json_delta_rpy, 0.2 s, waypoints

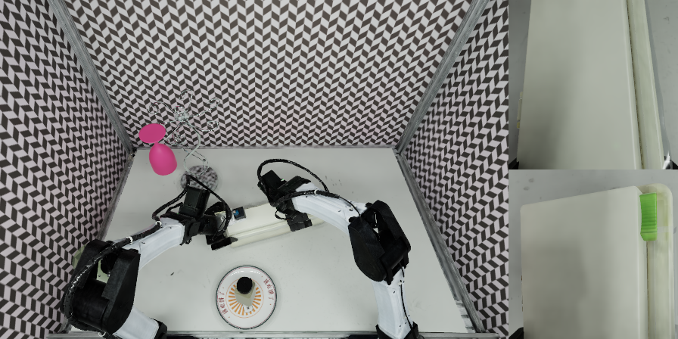R 389 -105 80, 41 -34 -84, -91 -25 -34, 90. L 327 119 81, 34 -56 -75, -94 -24 -24, 86. Camera -103 34 888, 64 1 -77, 0 -100 -1

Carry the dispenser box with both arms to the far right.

{"right": {"position": {"x": -1.1, "y": -0.6, "z": 19.3}, "rotation": {"roll": 0.7, "pitch": -0.8, "yaw": -0.7}, "grip": 0.89}, "left": {"position": {"x": -2.3, "y": -0.4, "z": 19.2}, "rotation": {"roll": -0.5, "pitch": 0.6, "yaw": 0.4}, "grip": 0.80}}
